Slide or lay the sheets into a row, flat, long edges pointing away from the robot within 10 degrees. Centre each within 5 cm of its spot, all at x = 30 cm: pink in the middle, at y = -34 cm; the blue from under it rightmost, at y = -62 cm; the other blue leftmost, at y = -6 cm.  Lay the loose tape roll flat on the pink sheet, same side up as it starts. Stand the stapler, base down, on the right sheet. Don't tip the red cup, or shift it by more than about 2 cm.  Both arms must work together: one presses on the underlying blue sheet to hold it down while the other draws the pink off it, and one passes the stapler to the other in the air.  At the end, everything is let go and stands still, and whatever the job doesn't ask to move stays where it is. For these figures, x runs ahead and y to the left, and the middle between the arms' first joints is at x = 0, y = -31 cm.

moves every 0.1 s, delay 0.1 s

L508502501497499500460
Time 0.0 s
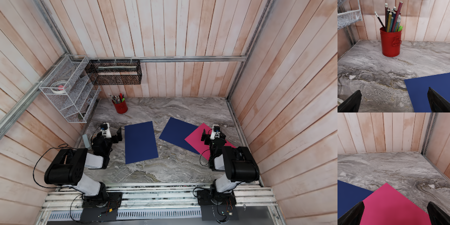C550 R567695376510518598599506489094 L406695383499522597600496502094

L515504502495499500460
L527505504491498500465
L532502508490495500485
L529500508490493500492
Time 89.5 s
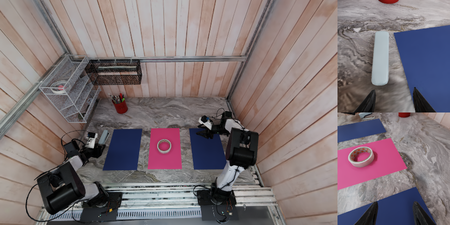C550 R546694374417549526535508593053 L389710361520564574598493479054

L486509531506499505500
L491506525506498505500
L493505522506498505500
L493501516505497504500
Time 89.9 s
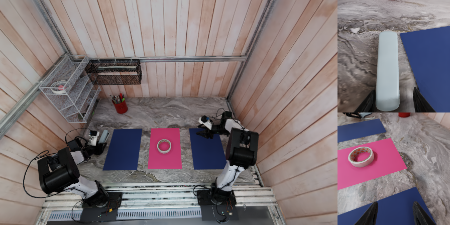C550 R546694374417549526535508593053 L386717369521564574597493478054

L493497511504497504500
L494495508504497503500
L495496506503498503500
L496497504502498502500
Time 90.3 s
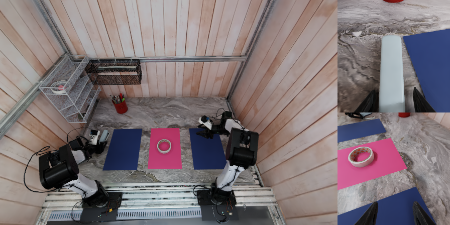C550 R546694374417549526535508593053 L385717372520562576597496478054

L497499503
L498500502500498501460
L499500501500499501460
L499501500500499500465
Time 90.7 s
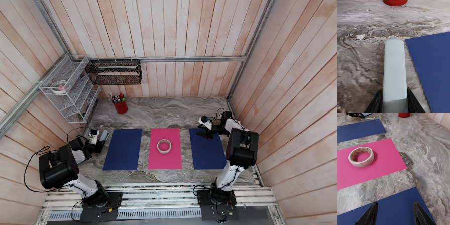C550 R546694374417549526535508593053 L385716373518561577598497479036

L499501499500500500473
L500501499500500500473
L500501499500500500473
L505490497
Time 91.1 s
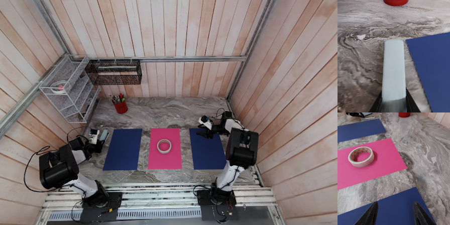C550 R546694374417549526535508593053 L384716373518561577598498480028

L508480495
L514470486
L519464479
L520470474
L520481472496501497490
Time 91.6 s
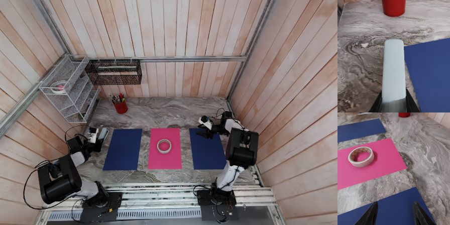C550 R546694374417549526535508593053 L387706370516559579598501480028

L515495479495500496490
L511503485495500496490
L507506491496500497490
L505504494497501498490
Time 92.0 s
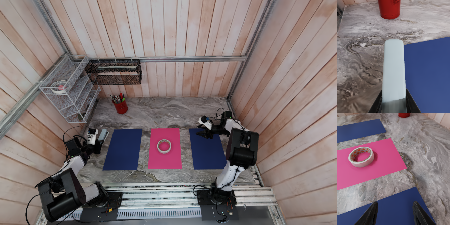C550 R546694374417549526535508593053 L390703365516560578598499480028

L504500497
L503499497
L503497499
L502496500
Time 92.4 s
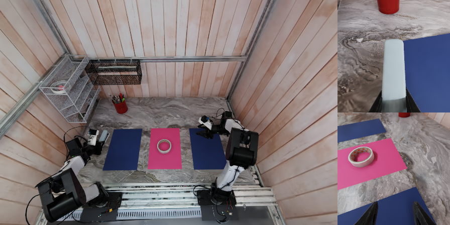C550 R546694374417549526535508593053 L391704364517562576598497481028

L501496500
L501497501
L501498501
L501498501
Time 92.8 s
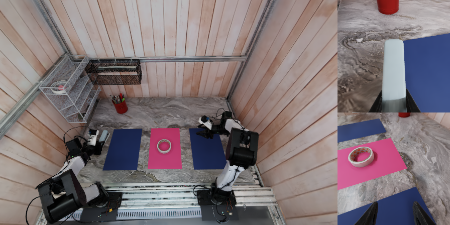C550 R546694374417549526535508593053 L391704364517562576598497481028

L501498501
L501498501
L500498501
hold
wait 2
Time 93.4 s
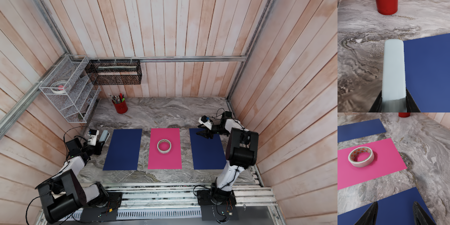C550 R546694374417549526535508593053 L392703364518562577598497480028

hold
L505499502500502500490
L512498503500504500490
L525497506500510500490
L536497508500514500490
L530497507500512500490
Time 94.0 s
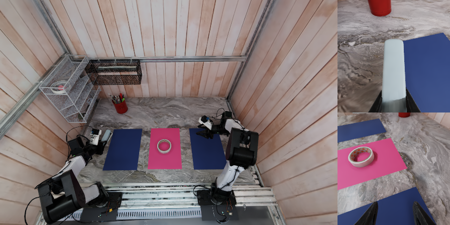C550 R546694374417549526535508593053 L397703365523562575596497473028

L531496508500513500490
L534497508500514500490
L536498509500514500490
L540500509499515500490
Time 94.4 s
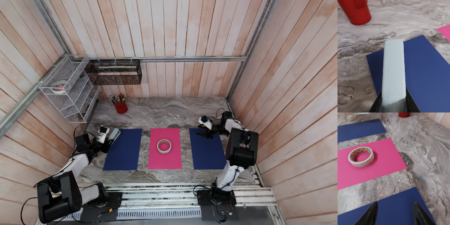C550 R546694374417549526535508593053 L409701367535561571591498458028

L540500510499515500490
L537498512499515500490
L538498512500515500490
L539499512499515500490
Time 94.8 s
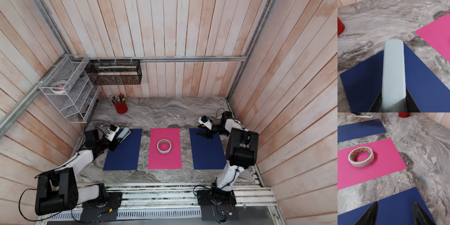C550 R546694374417549526535508593053 L422701369546561564583497444028

L539500510499515500490
R494499501500498500500 L539499511500516500490
R488498502500496500500 L540499511500516500490
R485498504500495500500 L540500511499516500490
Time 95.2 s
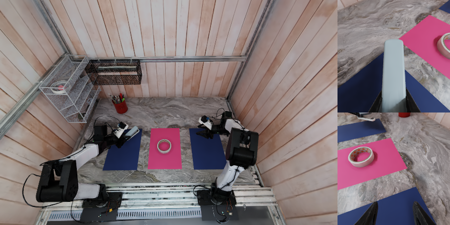C550 R545694374417549526534508594053 L437700373558561554570498429028

R474496506500491500500 L541501510499516500490
R466496506499489500500 L541501510498516500490
R462496506498487500500 L540502508498516500490
R460496505498486500500 L541503508497516500490
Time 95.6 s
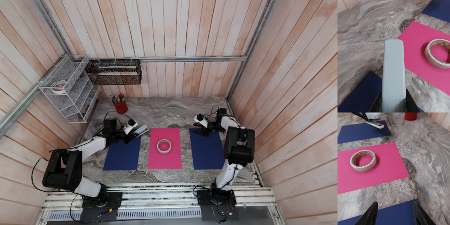C550 R538692376415549519525506597053 L452699377566561544556498417028

R459496506497486500500 L542504507497517500490
R459497504497486500500 L542505507497517500490
R458497503497485500500 L541505506497517500490
R459497502497485500500 L539506505497516500490
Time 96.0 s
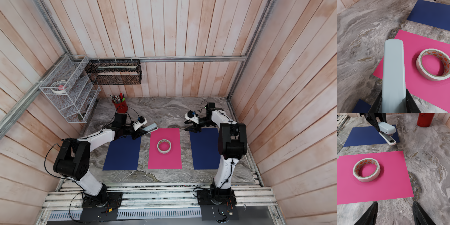C550 R525690379413549506510506599053 L466697381573560531540499408028

R463497502497486500500 L535507503496514501490
R473499499497490499500 L525508500496511501490
R478500497497492499500 L517509498495508501490
R482501497497493499500 L512510497495506501490
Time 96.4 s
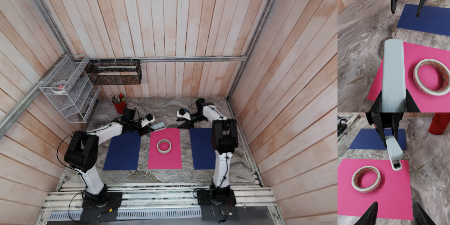C550 R514688381413549494497506600053 L478696383577560521527499404028

R482501499497493500500 L511510498495505501490
R483502499497493500500 L510510498496505501490
R486503497497494499500 L509509498496504501490
R488502497497495500500 L507509498496503501490
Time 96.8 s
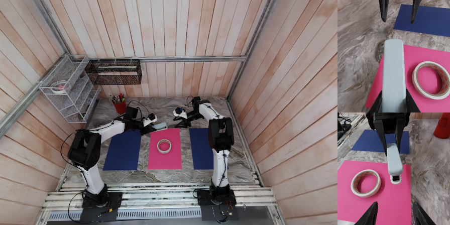C550 R510688382414550489491506599053 L480696383578560518523499403028

R491502496497496500500 L505509498496503501490
R491502497497497500500 L506510498496503500490
R490502497497496500500 L506510498496503500490
R489502498498496500500 L508510498496503500490
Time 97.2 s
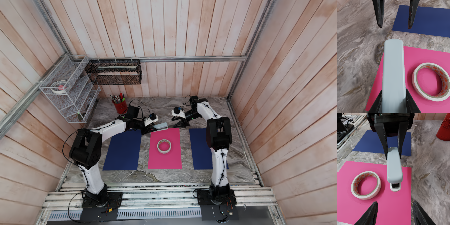C550 R507687383414550486488507599053 L482696384578560516521499402028

R491502497498496500500 L506509498496503501490
R494503496497498500500 L505509498496502501490
R496504496497498500500 L502509497496501501490
R497504497 L501510497496501501490
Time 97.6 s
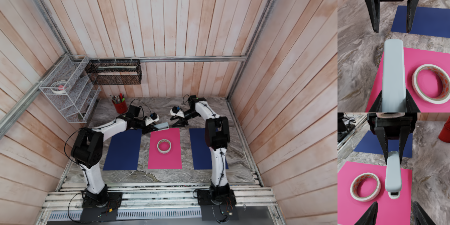C550 R505687383415550484485506599053 L484696384578560514519499402028

R497504497 L501510497496501501490
R497503497 L502510497496501500490
R497503497 L502508497497501500490
R497501498 L501505498
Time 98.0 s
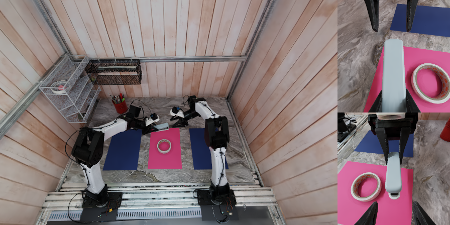C550 R505688383415550483484508598053 L484697384578561513518498402028

L501502499
hold
hold
hold
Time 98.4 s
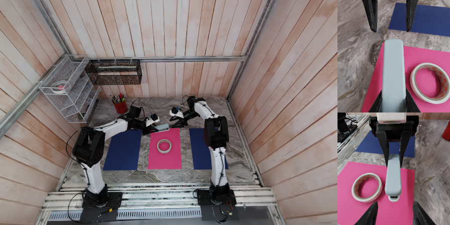C550 R505688382415550481484509598053 L484699383578561511518496402028

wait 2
R493504498
R487508496
R487508496
R486509496
R488506498
R489506499
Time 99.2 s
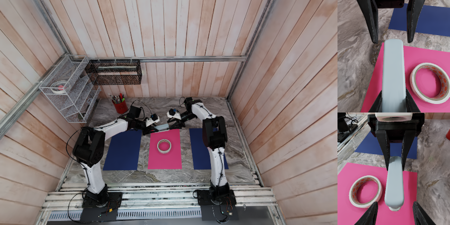C550 R500691381415549480482509598053 L484699383578561511518496402028

R490505498
R492502499
R493501499
R493500499
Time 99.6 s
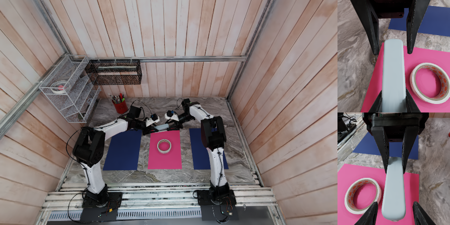C550 R497694380415549480482510598053 L484699383578561511518496402028

R493500499
R493499499
R496498499
R498497500
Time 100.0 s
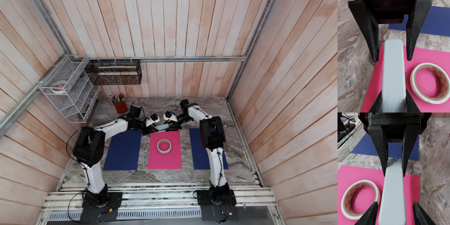C550 R495695380415549480482510598053 L484699383578561511518496402028

R500497499
R501496499
R501496499
R501496499
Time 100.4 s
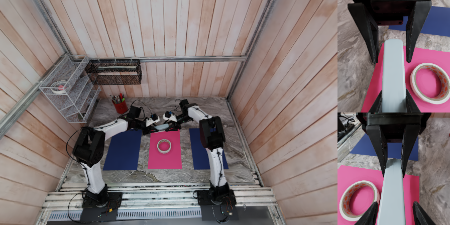C550 R494695380415549480483510598053 L484699383578561511518496402028

R501494499502501499460
R501493500502501500460
R500492501503501500465
R500494502502501500473
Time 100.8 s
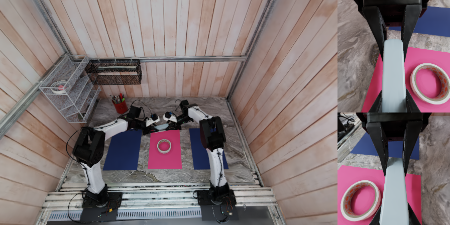C550 R495696379415549481484511598027 L484699383579561511517496402028

R499494502502500500473
R499495502502500501473 L499502500
R499496501 L498502499
R499496501 L498502499
R499496501 L498502499
R499497500 L498503499
R499497500 L498503499
R499497500 L498503499
R499498500 L498503499
R499498500 L498503499
R499498500 L498503499
R499498500 L498502499
R499498500 L498502499
R499498500 L498502499
R499498500 L498502499
R499498500 L499502499498499501527
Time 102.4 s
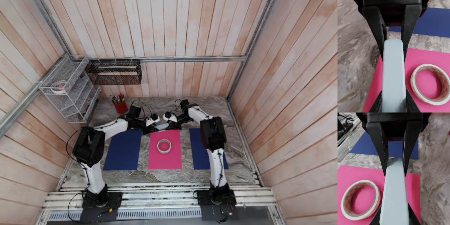C550 R495695379416550482485510598027 L485698383579560511517497401028

R499498500 L498502499498499501527
R499498500 L499502499499499501523
R501504498 L501498501
R502510499496500498490 L503496502502501498500
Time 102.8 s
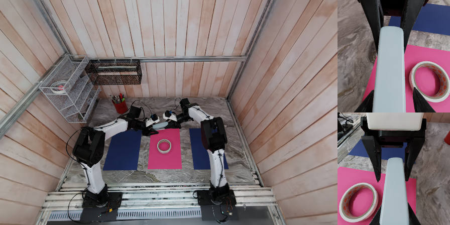C550 R494692380414549483484505599027 L483700383577563511519494402053

R503511499496500497490 L503496502502501498500
R503510499496500497490 L503496502502501498500
R502510500497500498490 L494489500502501498500
R502510501 L484483498502501498500
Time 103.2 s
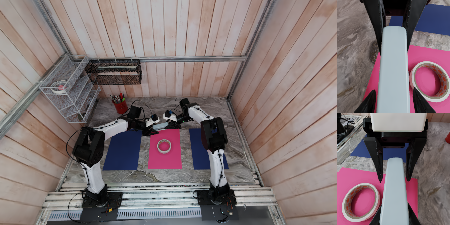C550 R494692379414549482484507598027 L483700383577563511519494402053

R512509503 L474476494502500498537
R523507505499501498490 L464469491502499498537
R526503504 L467469488502500498519
R536502500501507499490 L470476484501496498500
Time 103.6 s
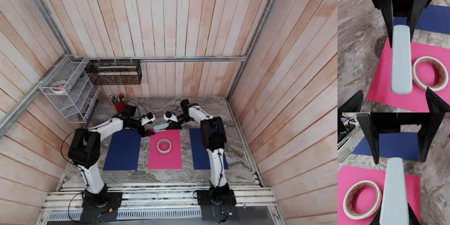C550 R497694379415549481483509598027 L475695384577562515522496403089

R540503494501511500490 L472486481500493498500
R541502487501512500490 L472492481499490498500
R540492488504515500490 L471490488501486497500
R539487491507518500490 L470488494503483497500
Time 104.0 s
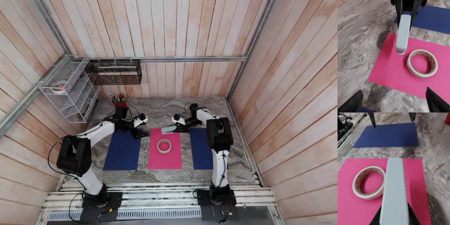C550 R508698377414549486492515599027 L467692379576562519528494404090

R534489490506517500490 L473489496504484498500
R535493491506519499490 L472489498504483499500
R537497493506520499490 L470490499504482499500
R535499492504519498490 L471492499503483499500
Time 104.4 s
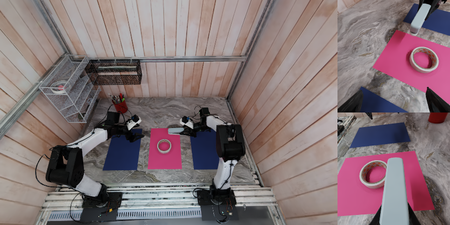C550 R520696371413549504511513599027 L457690375573560532544494410090

R538498493505520498490 L470492498504482499500
R539498493505521498490 L469491498504481500500
R536499492504519497490 L472492497504482500500
R537499491504520497490 L473491499504483500500
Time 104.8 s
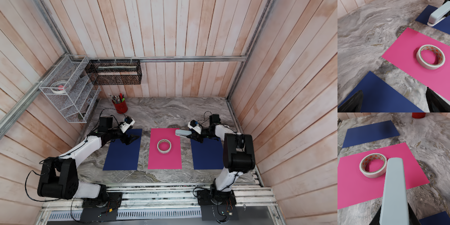C550 R529696366415548519528512595027 L449690373568559543557494418090

R538500491504520497490 L474493500504484500500
R535501490503519497490 L477495500503486500500
R537502489503520497490 L482495501503489500500
R539502488503520497490 L486495501503492500500
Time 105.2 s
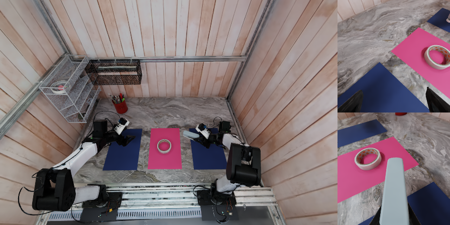C550 R540697362420549535546512588027 L441689372561558554569495428090

R535503489503518497490 L489495502503494501500
R537503489503519497490 L492495502502495501500
R538504487502520496490 L494495502502497501500
R533504487502518497490 L495496502502497501500
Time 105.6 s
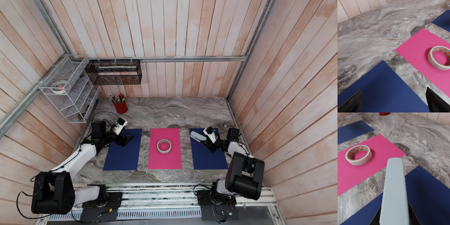C550 R551697357429548552564511576027 L438689372558558557573495432090

R533511488502518497490 L496495501503498501500
R530518488501516497490 L496495501503498501500
R526520490501514497490 L497496501
R518519495502510496490 L497498501
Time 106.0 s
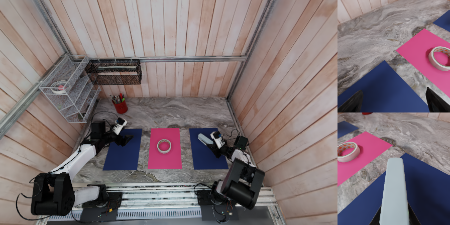C550 R560700353440549563576512563027 L438688372557558559574496432090

R511519500503506495490 L498500501
R509520501502504496490
R509520501502504496490
R508516501502503496490
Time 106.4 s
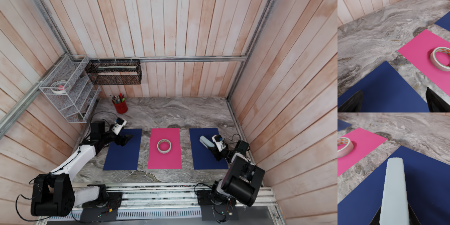C550 R563706352443549566579513560027 L437687372556557560574497433090

R506513502503503495490
R506512502503502495490
R506512501502502496490
R505513500501502496490
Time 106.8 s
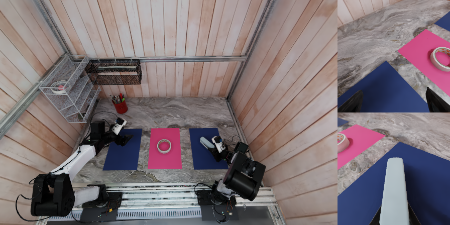C550 R563709352443549567580512559027 L437687372556557560574497433090

R505512500502503496490
R504509499502502496490
R504506499502502496490
R505503500501502496490
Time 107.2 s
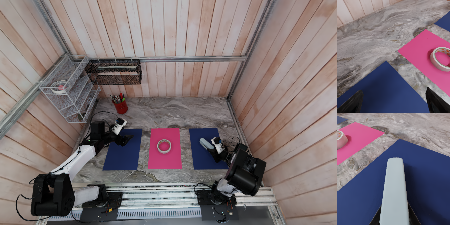C550 R563712352443549567580512559027 L437687372556557560574497433090

R505503500501502496490
R504503499501502497490
R504503499501502497490
R503503499501502497490
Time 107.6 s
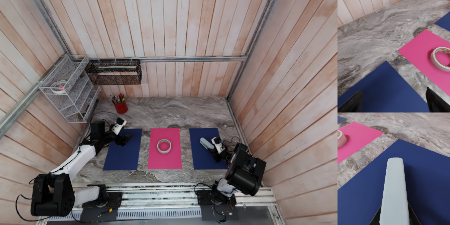C550 R564712352444549567580510559027 L437687372556557560574497433090

R502502499
R502500500
R502499501
hold
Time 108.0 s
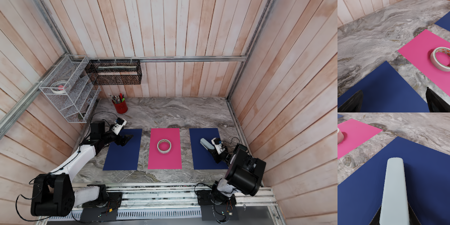C550 R564713352446550568581509558027 L437687372556557560574497433090

hold
hold
hold
hold
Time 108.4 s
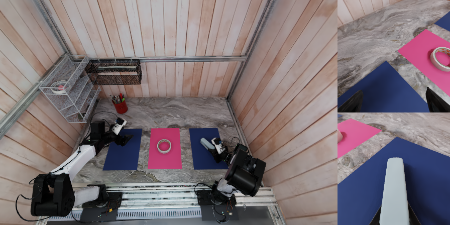C550 R564713352446549568581508558027 L437687372556557560574497433090

hold
R499500500499500500528
R499500500499500500528
R499500500499500500525
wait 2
